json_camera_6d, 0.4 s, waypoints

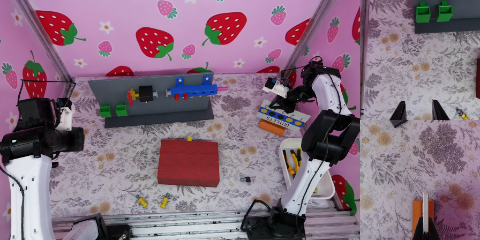R 384 -60 919, -45 28 85, 46 -74 49, 4. L -322 59 688, -3 5 100, 100 -3 3, 29. Camera 874, 1 -55 -84
{"right": {"position": [0.384, -0.060, 0.919], "rotation": [-0.769, -0.606, -0.204, 0.457, -0.745, 0.487], "gripper": 0.004}, "left": {"position": [-0.322, 0.059, 0.688], "rotation": [-0.031, -0.998, 0.052, 0.999, -0.030, 0.030], "gripper": 0.029}}

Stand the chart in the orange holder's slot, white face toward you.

{"right": {"position": [0.386, -0.055, 0.927], "rotation": [-0.768, -0.607, -0.203, 0.458, -0.743, 0.487], "gripper": 0.000}, "left": {"position": [-0.323, 0.059, 0.688], "rotation": [-0.027, -0.998, 0.055, 0.999, -0.025, 0.036], "gripper": 0.031}}
